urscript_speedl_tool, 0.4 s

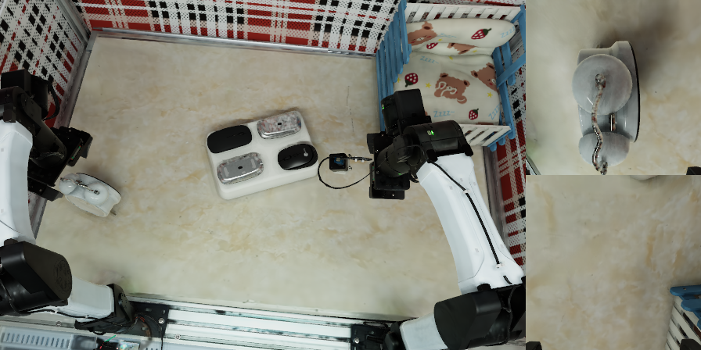R 249 745 281, -2 98 18, 2 -18 98, 76. L -380 732 267, -6 100 -4, 36 6 93, 86. Camera 919, 1 94 34, 100 -2 0

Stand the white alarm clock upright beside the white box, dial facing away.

speedl(in_tool([0.001, 0.000, 0.000, 0.00, 0.00, 0.00]), a=5) # right
rq_move(28) # right
speedl(in_tool([-0.013, -0.017, 0.124, 0.09, -0.04, 0.00]), a=5) # left
rq_move(0) # left
